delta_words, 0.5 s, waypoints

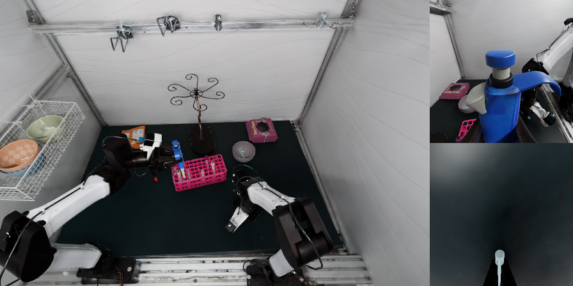R 118 863 325, 1 100 0, -72 0 69, 6. L -130 557 413, 99 2 12, 12 5 -99, 32. Camera 876, -1 77 64, 100 1 0

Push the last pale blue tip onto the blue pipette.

R left 2 up 41 away 3 tipaway 0 close 6 L right 0 tipaway 0 close 32
